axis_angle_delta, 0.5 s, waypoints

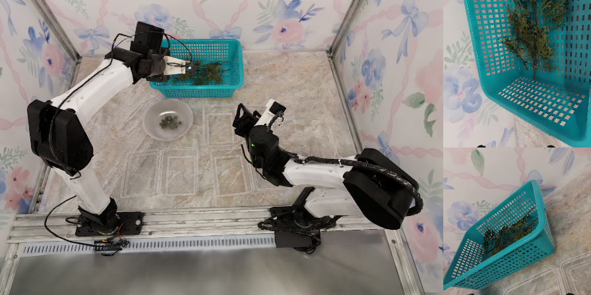R 300 -142 178, 99 10 -14, -1 -78 -63, 60. L 475 126 214, 71 -11 -69, -68 11 -72, 42. Camera -169 -39 838, 46 -2 -89, -4 -100 0

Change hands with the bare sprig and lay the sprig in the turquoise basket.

done
